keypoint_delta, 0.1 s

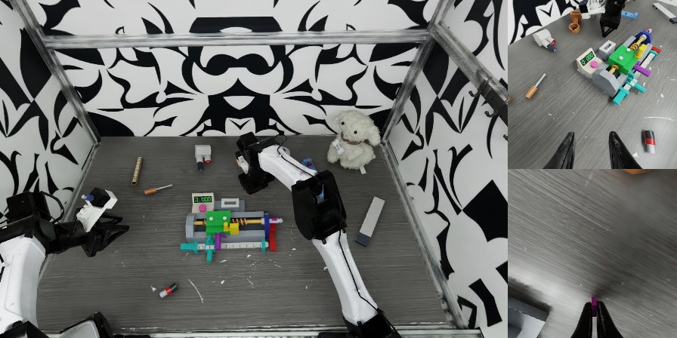R 0 836 609, -8 98 20, 86 -3 51, 4. L -333 664 374, 60 58 56, 67 1 -74, 29. Camera 861, 0 77 64, 100 0 0

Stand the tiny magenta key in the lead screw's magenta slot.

R526442470501500493489501494 L500500500503500497497499503
